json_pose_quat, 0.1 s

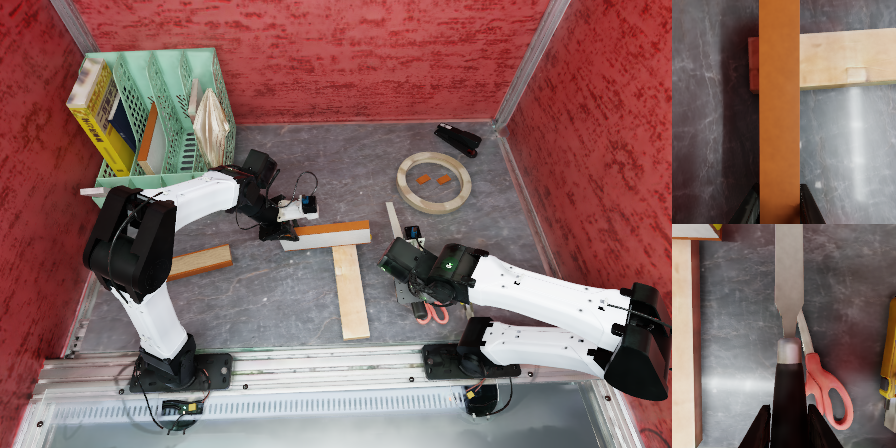R 148 -189 99, 39 -3 -92, 8 -99 6, 22. L 302 72 73, -1 -53 -85, -100 0 1, 22. Camera -164 -1 848, 53 -3 -85, -4 -100 1
{"right": {"position": [0.148, -0.189, 0.099], "rotation": [0.024, 0.979, 0.047, 0.198], "gripper": 0.022}, "left": {"position": [0.302, 0.072, 0.073], "rotation": [0.199, 0.681, -0.678, 0.194], "gripper": 0.022}}

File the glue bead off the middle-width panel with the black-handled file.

{"right": {"position": [0.132, -0.183, 0.112], "rotation": [0.018, 0.970, -0.007, 0.244], "gripper": 0.000}, "left": {"position": [0.302, 0.072, 0.074], "gripper": 0.000}}
